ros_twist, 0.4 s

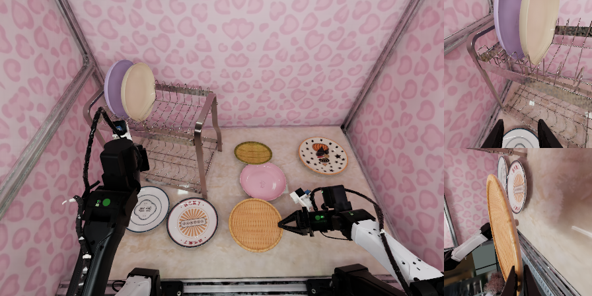R 173 -126 142, 6 91 -40, 1 -40 -92, 6. L 316 340 379, 89 32 -33, 29 -95 -12, 39. Camera -116 64 895, 64 0 -77, -1 -100 -1

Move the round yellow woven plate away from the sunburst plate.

right_twist: {linear: {x: 0.075, y: -0.267, z: -0.006}, angular: {x: -0.05, y: 0.01, z: -1.10}}
right_gripper: {position: 0.000}
left_twist: {linear: {x: -0.063, y: 0.007, z: -0.120}, angular: {x: -0.16, y: 0.00, z: -0.18}}
left_gripper: {position: 0.040}
